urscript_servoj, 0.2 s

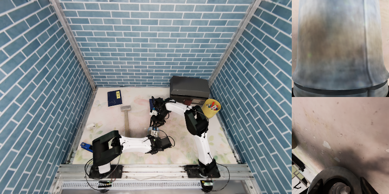R joints 31 129 97 -62 -37 10, 292 -4 42, -38 48 -79, 22 -79 -58, 53. L joints -72 101 57 -35 -26 -63, 171 6 43, 48 -5 -88, -11 -99 -1, 94. Camera -119 65 897, 64 -1 -77, -1 -100 1
servoj([0.5480, 2.2594, 1.6856, -1.0874, -0.6446, 0.1785]) # right
rq_move(111) # right
servoj([-1.2617, 1.7572, 1.0018, -0.6056, -0.4516, -1.1056]) # left
rq_move(1) # left

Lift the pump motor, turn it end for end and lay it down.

servoj([0.5511, 2.2642, 1.6888, -1.1068, -0.6521, 0.1681]) # right
rq_move(221) # right
rq_move(110) # left
